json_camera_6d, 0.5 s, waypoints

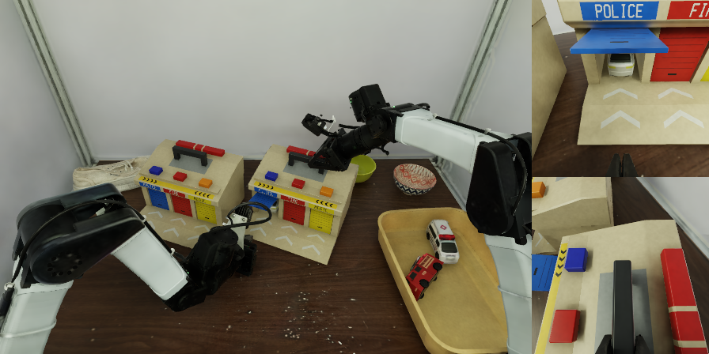R 120 -37 843, -69 33 65, 41 -56 72, 14. L -41 150 817, 39 -25 89, 91 27 -32, 0. Camera 669, 0 -78 -63
{"right": {"position": [0.120, -0.037, 0.843], "rotation": [-0.597, -0.762, -0.251, 0.409, -0.558, 0.722], "gripper": 0.014}, "left": {"position": [-0.041, 0.150, 0.817], "rotation": [0.156, -0.929, -0.335, 0.907, 0.269, -0.323], "gripper": 0.000}}

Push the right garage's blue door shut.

{"right": {"position": [0.119, -0.035, 0.844], "rotation": [-0.596, -0.763, -0.249, 0.414, -0.557, 0.720], "gripper": 0.000}, "left": {"position": [-0.034, 0.103, 0.786], "rotation": [0.141, -0.923, -0.358, 0.911, 0.263, -0.319], "gripper": 0.000}}
